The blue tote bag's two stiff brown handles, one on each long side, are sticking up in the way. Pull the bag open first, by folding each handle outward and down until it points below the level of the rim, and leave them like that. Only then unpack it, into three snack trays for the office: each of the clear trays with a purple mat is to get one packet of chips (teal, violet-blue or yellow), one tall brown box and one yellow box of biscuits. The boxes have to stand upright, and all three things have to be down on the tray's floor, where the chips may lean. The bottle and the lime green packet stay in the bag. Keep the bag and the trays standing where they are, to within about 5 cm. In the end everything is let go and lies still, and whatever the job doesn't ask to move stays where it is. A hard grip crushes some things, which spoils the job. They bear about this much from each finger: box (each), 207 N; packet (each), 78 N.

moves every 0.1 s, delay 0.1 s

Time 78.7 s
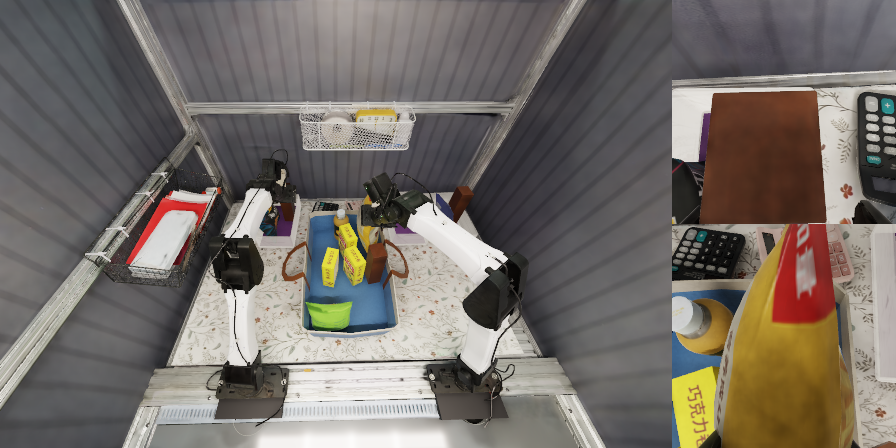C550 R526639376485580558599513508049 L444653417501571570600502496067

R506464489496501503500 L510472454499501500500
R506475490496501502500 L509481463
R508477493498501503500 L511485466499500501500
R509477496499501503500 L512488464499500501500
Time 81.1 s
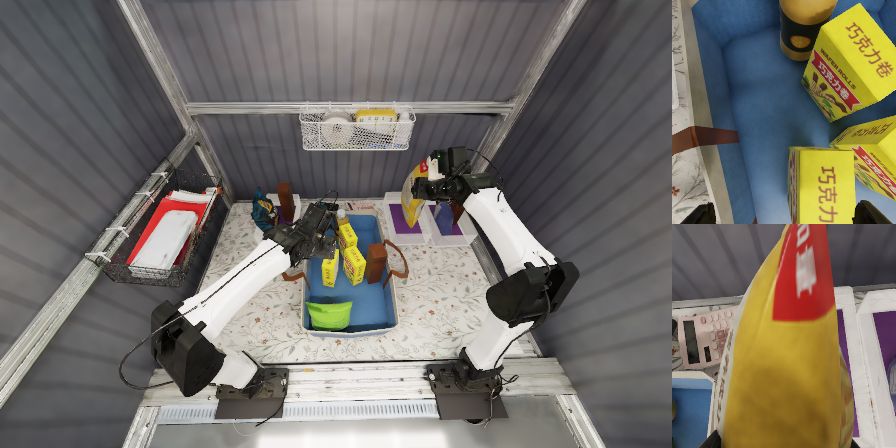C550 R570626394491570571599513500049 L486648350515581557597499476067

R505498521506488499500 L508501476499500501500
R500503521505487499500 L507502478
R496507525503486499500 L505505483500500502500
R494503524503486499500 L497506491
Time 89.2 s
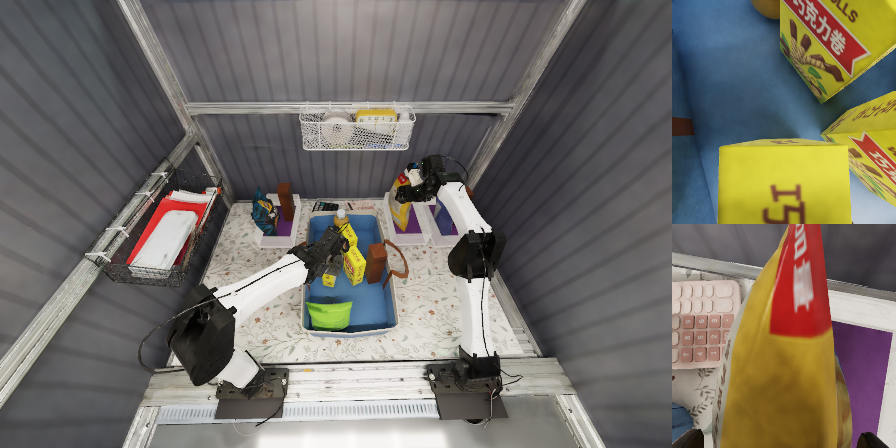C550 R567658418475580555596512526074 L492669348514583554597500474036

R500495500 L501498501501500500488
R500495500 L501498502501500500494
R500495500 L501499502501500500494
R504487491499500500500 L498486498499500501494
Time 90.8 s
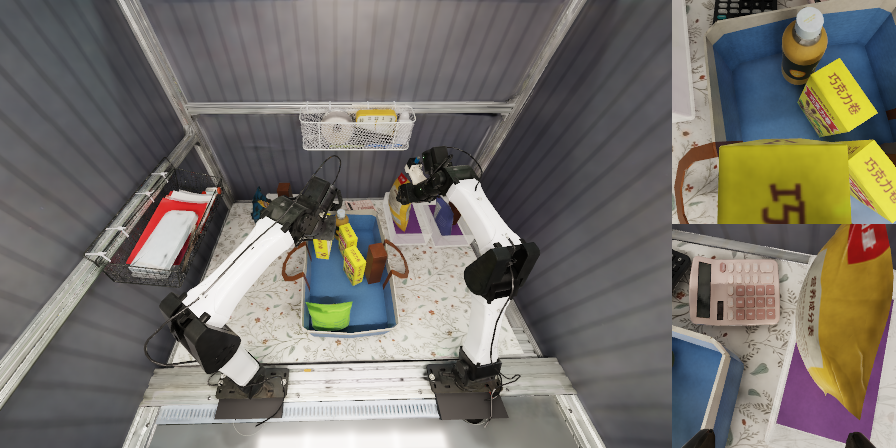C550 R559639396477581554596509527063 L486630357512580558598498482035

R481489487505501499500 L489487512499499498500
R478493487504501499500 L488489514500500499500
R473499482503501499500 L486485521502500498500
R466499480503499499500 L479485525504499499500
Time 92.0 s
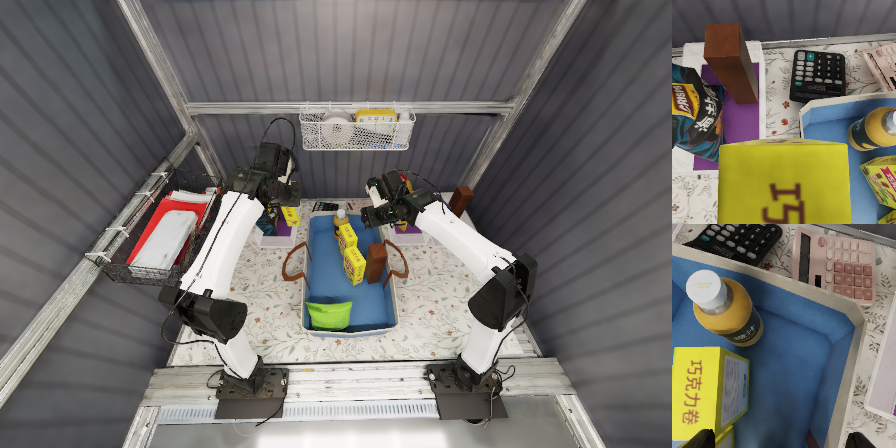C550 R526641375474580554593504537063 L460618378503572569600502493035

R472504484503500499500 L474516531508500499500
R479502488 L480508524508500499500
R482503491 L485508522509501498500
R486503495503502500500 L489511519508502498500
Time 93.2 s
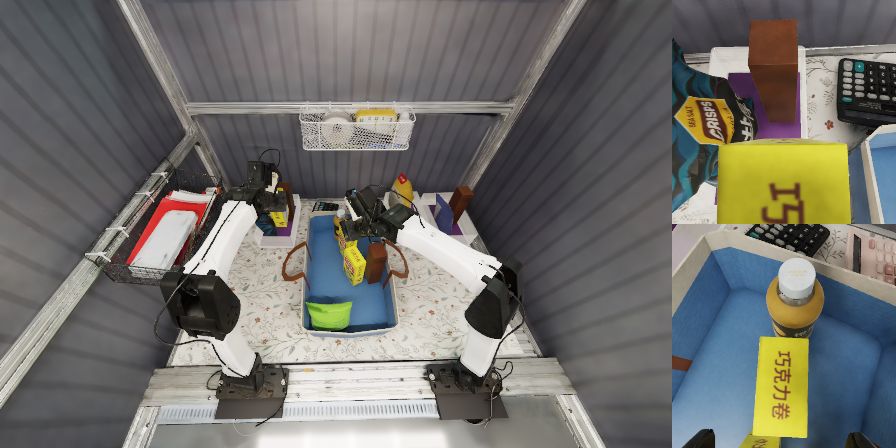C550 R510644366472577557591503542063 L445636390498570572600505498036

R497516504499501497500 L497498502504501498500
R497518505499501497500 L497498502504501498500
R497519505499501497500 L497501502503501497500
R498518504499501497500 L498499501503501497500
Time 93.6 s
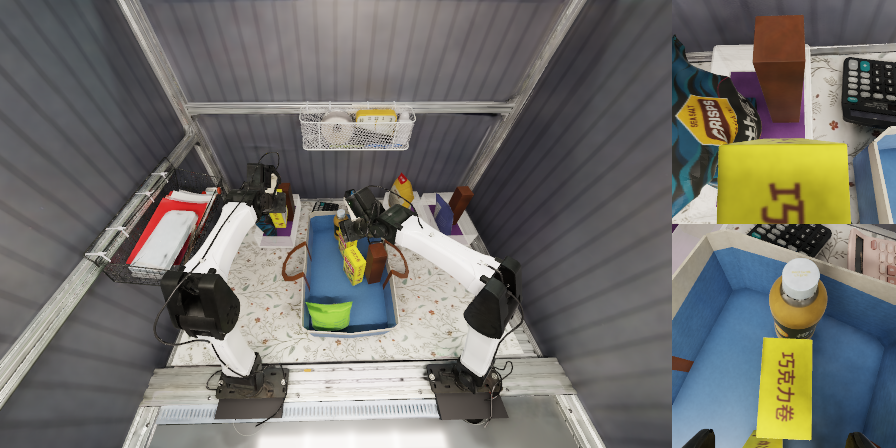C550 R508644366472577557591503542063 L443638390498570571600505498036

R499518504498501497500 L500496502504501497500
R500517504498501497500 L502495501504501498500
R500516504498501497500 L502495501504502498500
R501515503498501497500 L502495500503502498500
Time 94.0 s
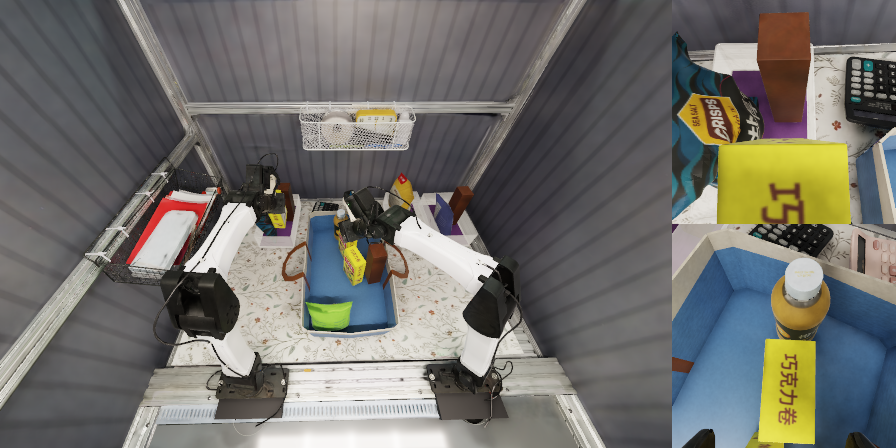C550 R508645367472577557591503542063 L442639391498570572600505499036

R501515503498501497500 L502495500503502498500
R501513503499501498500 L502493500503501498500
R501508502 L501493500503501498500
R501503501 L500492500503500499500
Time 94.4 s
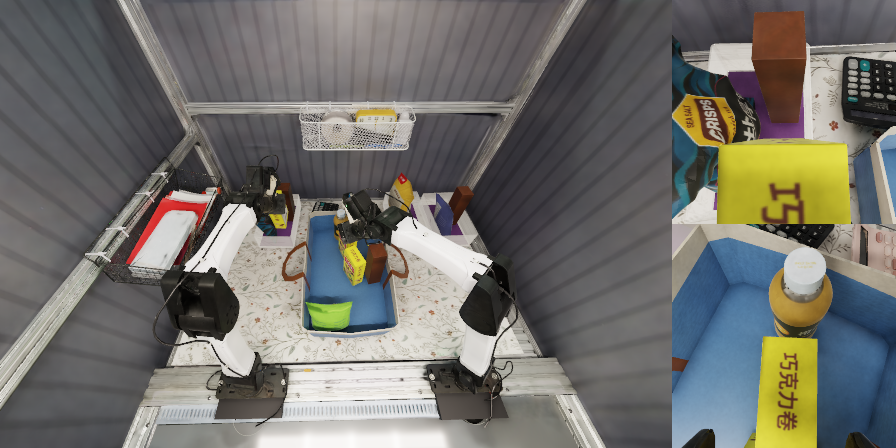C550 R508649367473579556591501542063 L443639391499569572600504497036

L500495500
L500498500
L500502500
L500503499
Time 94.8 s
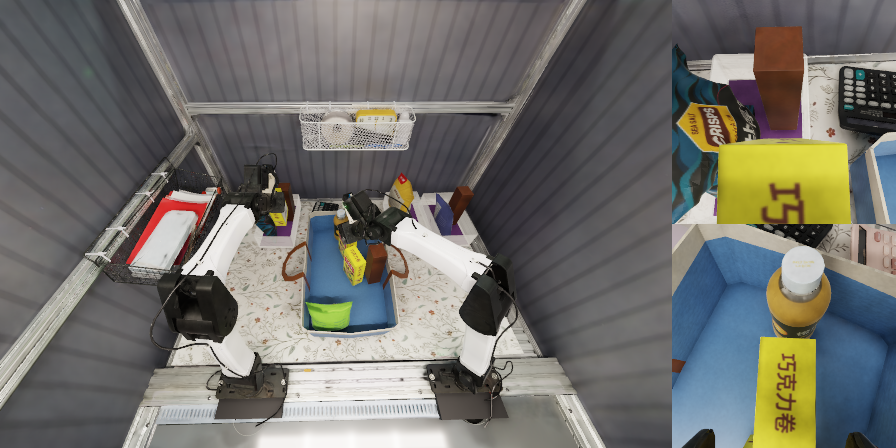C550 R508649367474578556591501541063 L443637391500567574600503497036

L500503499
L500502499
hold
hold
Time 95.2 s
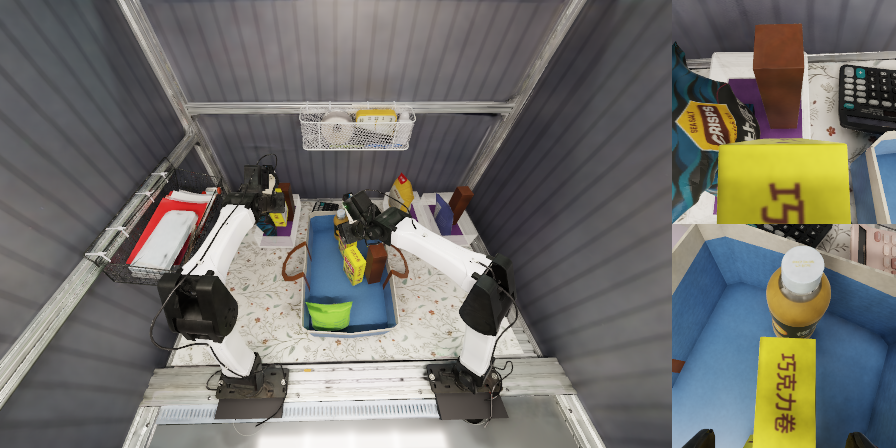C550 R508649367474578556591501541063 L443637391500567574600503497036

hold
R500504505500501500500 L499505500498500500500
R500509509 L498510501497500500500
R499515512500502500500 L497521504494500500500
R497518512 L497532506492500500500
R498519512 L497546509489500500500
R498519513 L499555511487500500500
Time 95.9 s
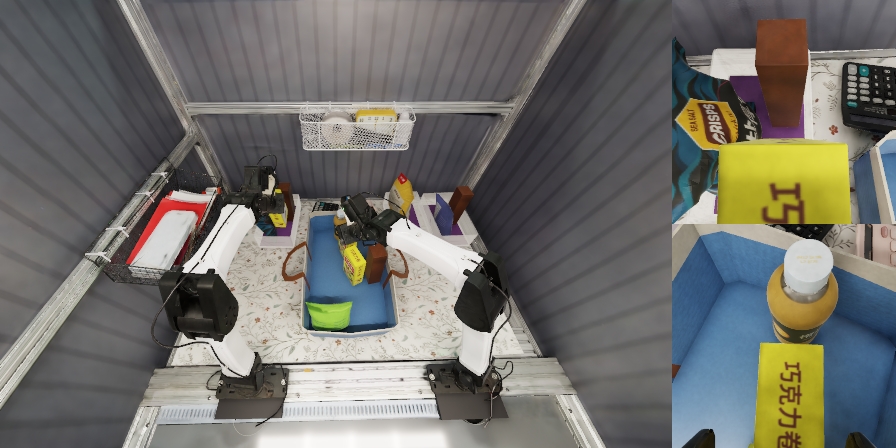C550 R507654369474579556591501541063 L442640391499569573600503498036

R499513511 L500544509489500500500
R499511511 L501539508490500500500
R499509510 L500532507492500499500
R499509509 L500530508493500499500
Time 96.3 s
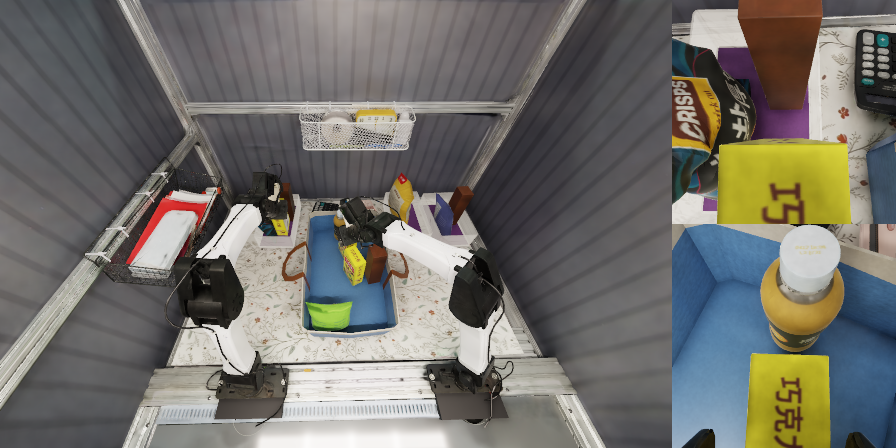C550 R506659372475579556592501540063 L442653393499576565600504498036

R500507507 L500523507494500499500
R500508506 L500520507495500499500
R500507506 L500517507496500499500
R500508506 L500517507496500500500
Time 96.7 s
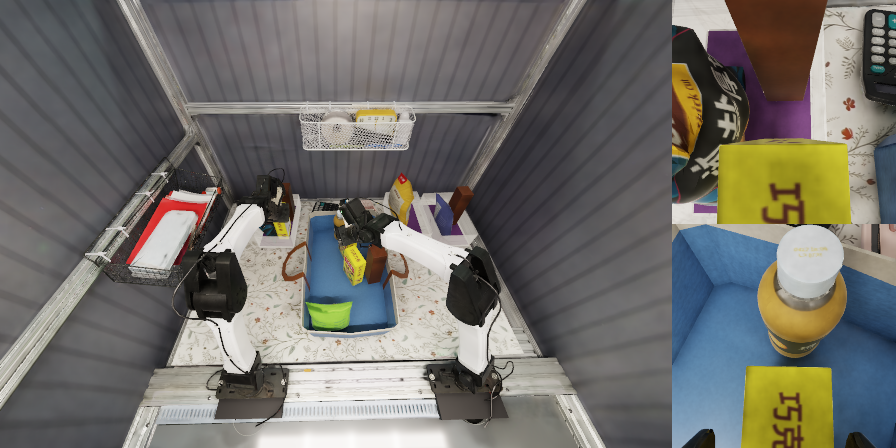C550 R505661373475578557592501539063 L442659394499579562600504497036

R500508506 L499518507496500500500
R500507505 L499517506496500500500
R500507505 L499516506496500500500
R500508505500500500500 L499515506496500500500
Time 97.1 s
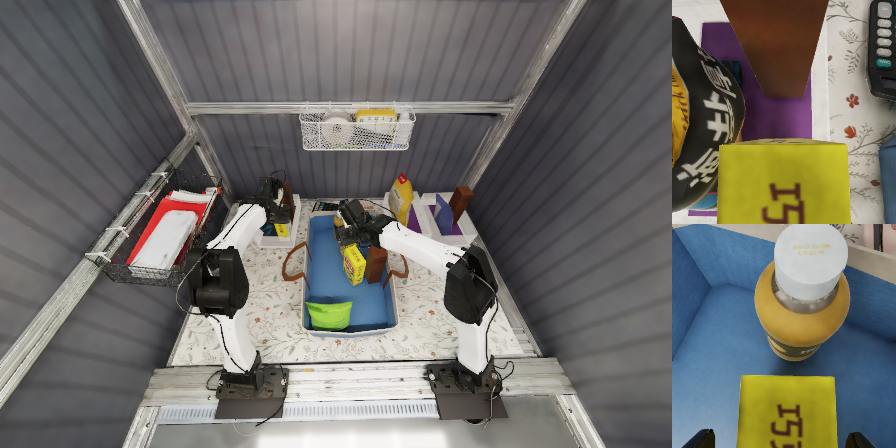C550 R505663374475578557592501539063 L443662395499580560600504497036

R500510506 L499516506496500500500
R501509505 L499514504496500499500
R501506504 L499512503497500499500
R502503503 L499509503
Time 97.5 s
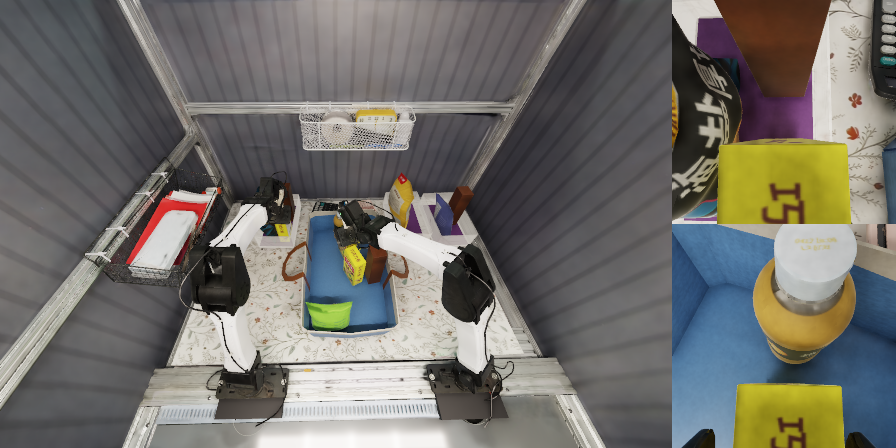C550 R505665375475578557592501539063 L443664396499581559600504497036

R502501503 L500508503
R502502502 L500509503
R502501502 L500508503
R501501502 L500508502
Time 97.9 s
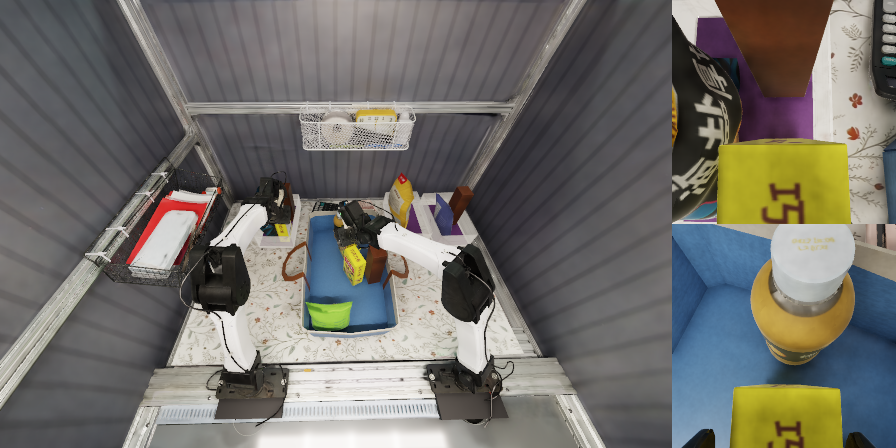C550 R505665375475578557592501539063 L442665396499581558600503497036

L499505501
L500502500
hold
hold
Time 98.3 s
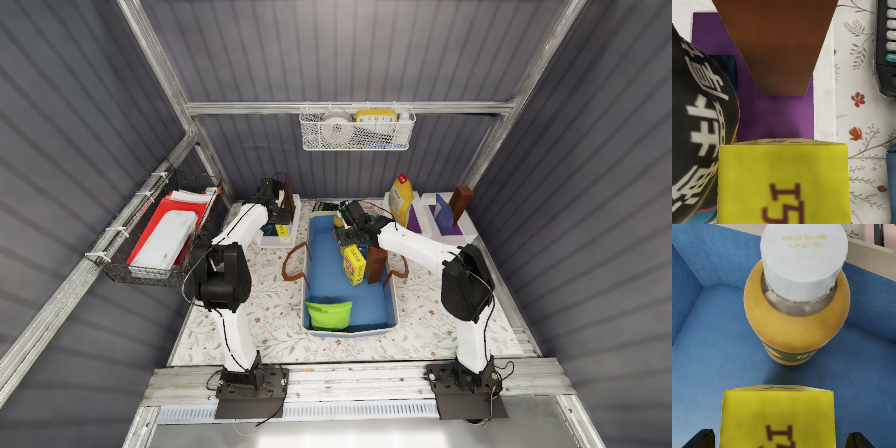C550 R505665376475578557592501539063 L442666397500582557600503497036

hold
hold
hold
hold
R500499500500500500494 L500501500500500500526
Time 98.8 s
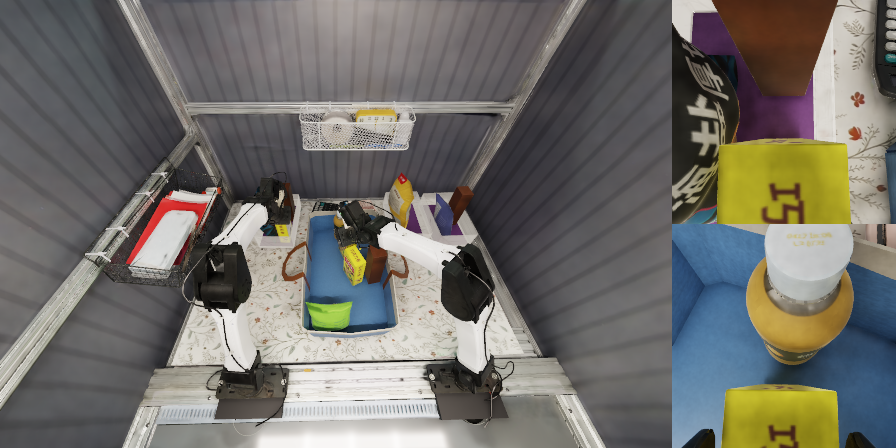C550 R505666376475579557592501539063 L442666397500582557600503497036

R500499500500500500494 L500501500500500500526
R500499500500500500488 L500501500500500500516
R500499500500500500488
R500498500500500500488
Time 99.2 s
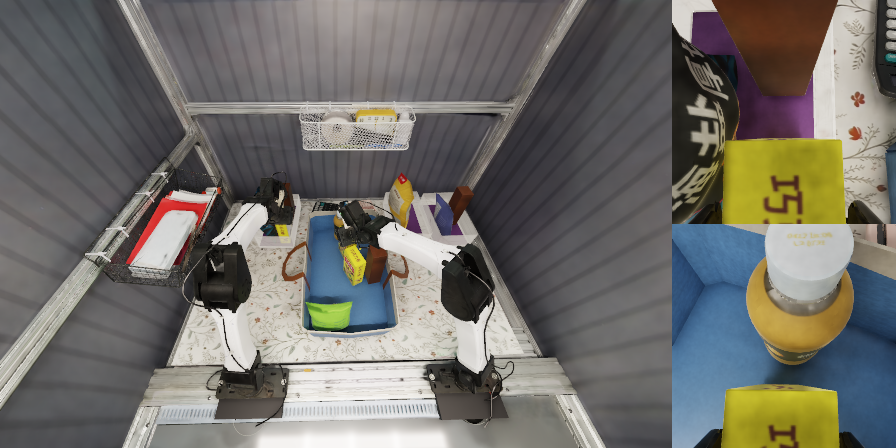C550 R505666376475579556592501539050 L442666397500582557600503497061

R500499500500500500488
R500499500500500500488
R500499500500500499488
R500499500500500499488
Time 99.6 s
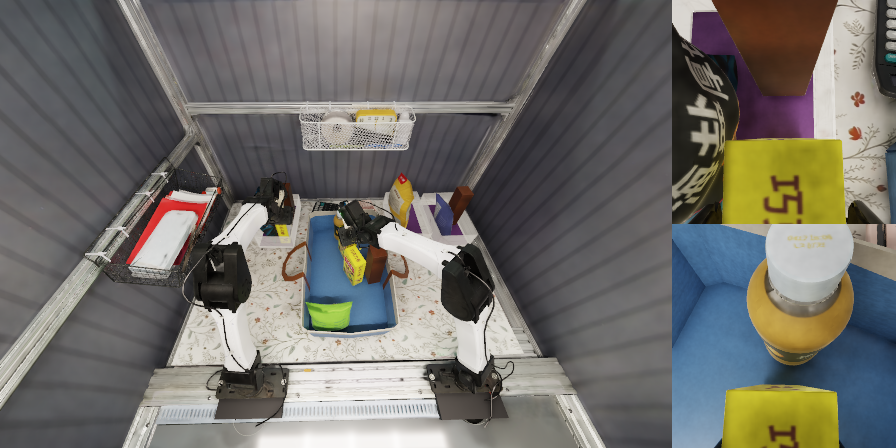C550 R505665376475579557592501539036 L442666397500582557600503497061

R500499500500500500488
R500500499500500500494
R501500499500500500494
R504488496498500498494 L501492493499500501500
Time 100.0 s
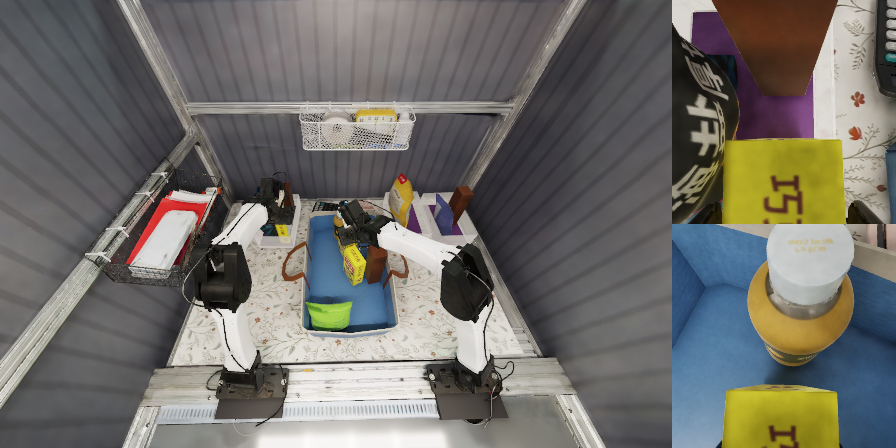C550 R505665376475579556592501539035 L442666397500582557600503497061

R508475492496501496504 L502484487498501501500
R510458493496501497500 L503471482499501500500
R512450494498501498500 L503456480501501500500
R517452493497502497500 L501437478507500500528
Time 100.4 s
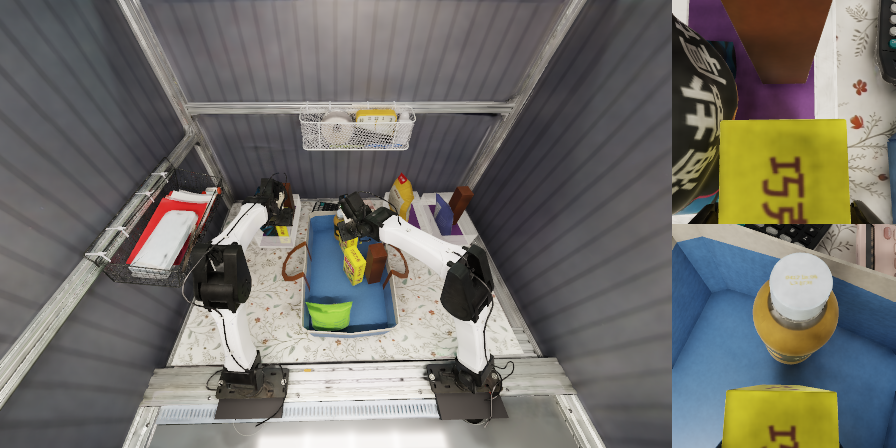C550 R505654376475579556592501539035 L442666393499585553600503497061

R522455493497503497500 L500425477512500499528
R528456494497504497500 L502420471515500499514
R531461494497504497500 L504423466516500498500
R536464495496506498500 L505437465513501499500
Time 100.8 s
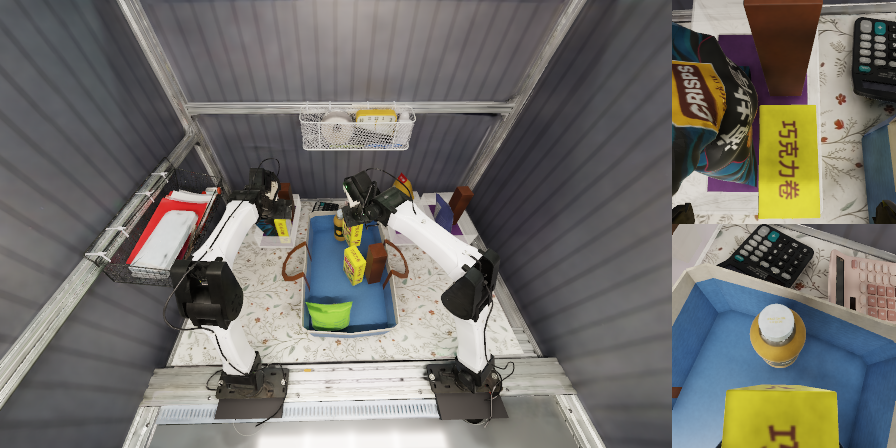C550 R510638376476578557593501537035 L442646389500577564600502497088

R538464496497507499500 L506449468511501499500
R537468499498507501500 L505470479507501499500
R535474501498507503500 L504487486
R528483502498506504500 L503496492
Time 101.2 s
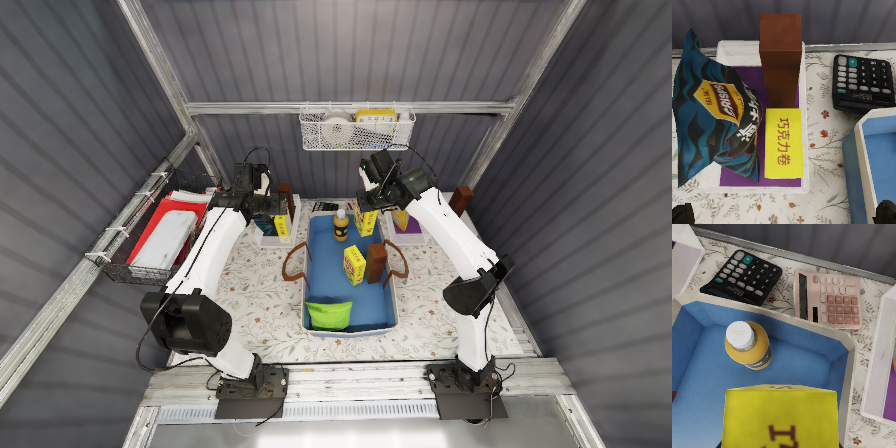C550 R521623378479577561595502530035 L442630382501569573600501497088

R530488500497505503500 L503497494
R534493498496504502500 L503496494
R528494496496503502500 L503496494
R532493496497503501500 L503495494
